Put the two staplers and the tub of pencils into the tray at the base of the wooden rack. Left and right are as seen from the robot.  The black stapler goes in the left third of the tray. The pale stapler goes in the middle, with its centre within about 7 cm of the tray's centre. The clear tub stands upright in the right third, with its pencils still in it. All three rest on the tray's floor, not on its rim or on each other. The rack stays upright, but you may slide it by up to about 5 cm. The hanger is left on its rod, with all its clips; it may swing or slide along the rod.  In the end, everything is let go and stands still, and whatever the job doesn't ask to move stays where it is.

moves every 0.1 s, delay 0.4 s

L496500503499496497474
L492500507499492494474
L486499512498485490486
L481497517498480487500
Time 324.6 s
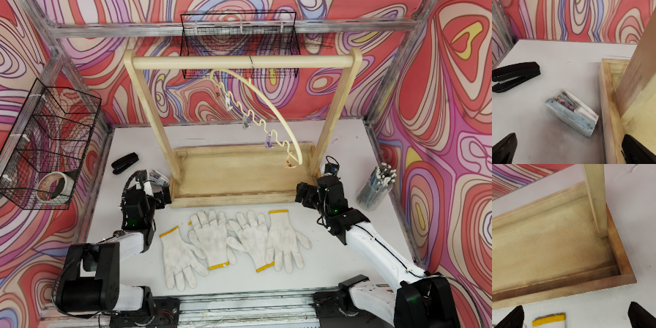C556 R553714367487564576595530490093 L417723376487539591599503513093

L477497517497477485500
L476499516496476484500
L476503513496475484500
L475505512495474484500
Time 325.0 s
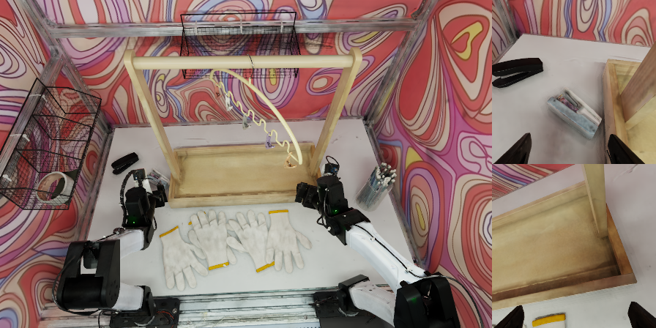C556 R553714367487564576595530490093 L414723378481541589597496522067

L475507511495474484500
L475506511495474484500
L475506510495473484500
L474507508495473485500
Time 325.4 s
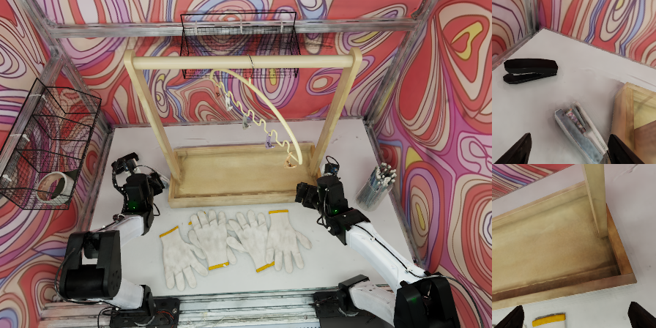C556 R553714367487564576595530490093 L410721384472546584590483540067

L475508507495472485500
L475509506495472485500
L476510506495472486500
L477510505495472486500
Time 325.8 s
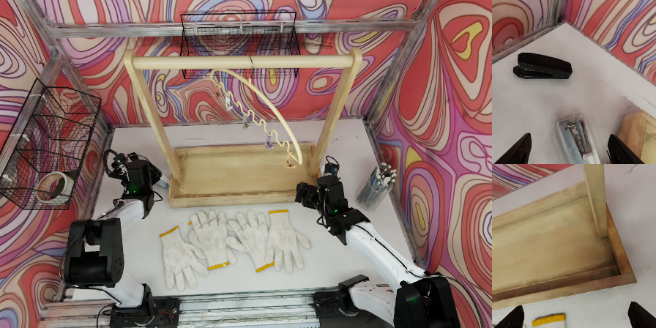C556 R553714367487564576595530490093 L405721389462553576576471559067

L478510503495472487500
L479510502494471487500
L480510501494471487500
L481510500494471487500
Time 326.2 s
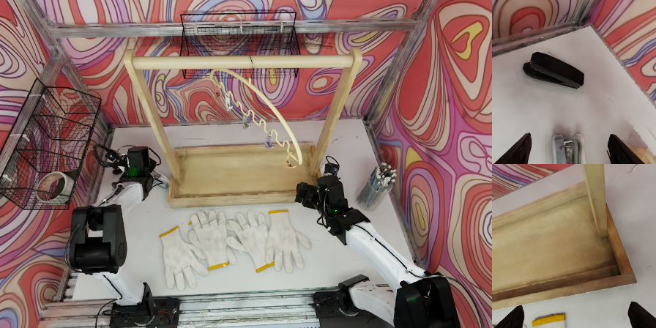C556 R553714367487564576595530490093 L400722395455561565554461575067

L482511497493471488500
L483511496493471488500
L484511495493471489500
L485511493492471489500
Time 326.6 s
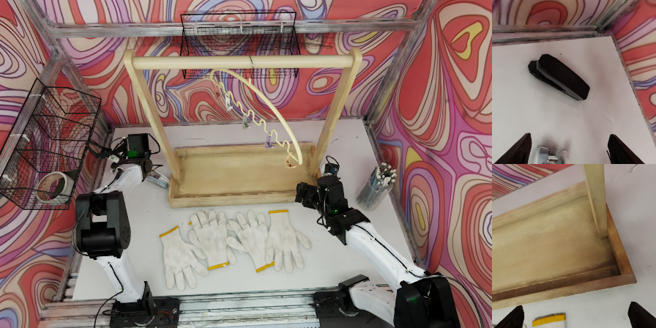C556 R553714367487564576595530490093 L396722401450569553528456585067

L485512492492471489500
L485512491491471489500
L486514490491473489500
L488516488490476490500
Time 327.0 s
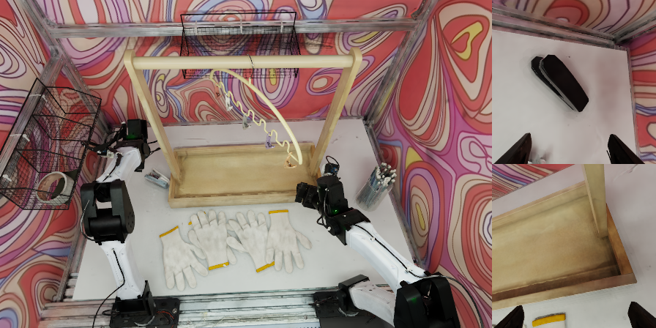C556 R553714367487564576595530490093 L393723406450576540500454589067

L492516483490481492500
L495517482490486494500
L496517482490490495500
L495516486492492496500
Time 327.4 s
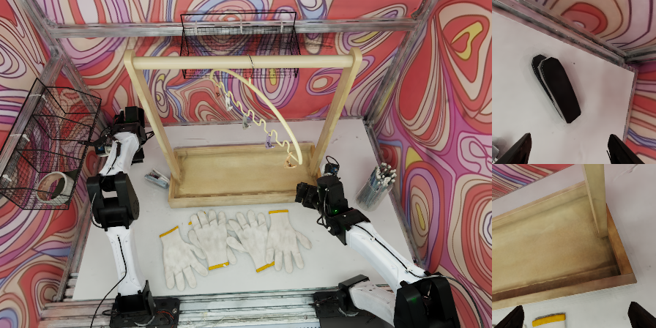C556 R553714367487564576595530490093 L389723411450582528473455585067

L493516489492493496500
L492515489493494497500
L494513490493495498500
L496511487493497499500
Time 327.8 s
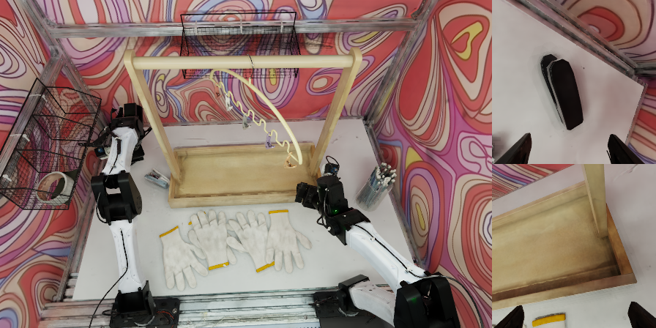C556 R553714367487564576595530490093 L387725411452586520459459581067

L498509488494498499500
L498508488494498499500
L498508488494498499500
L498508488494498500500
